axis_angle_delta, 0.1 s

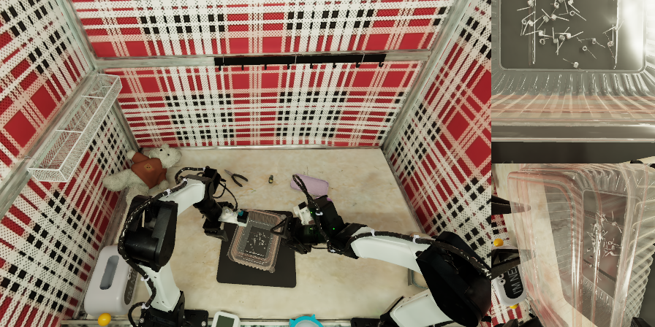R 239 -6 104, 18 79 -59, -15 -57 -81, 70. L 281 169 65, -10 -41 -91, -97 23 1, 70. Camera -148 64 899, 66 5 -75, 5 -100 -3

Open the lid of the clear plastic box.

right position: 0.2 0.0 -0.3; rotation: 0.26 -0.89 0.39 0.3; gripper: 7.0
left position: 0.0 0.0 0.0; rotation: -0.86 -0.36 -0.38 0.1; gripper: 7.0
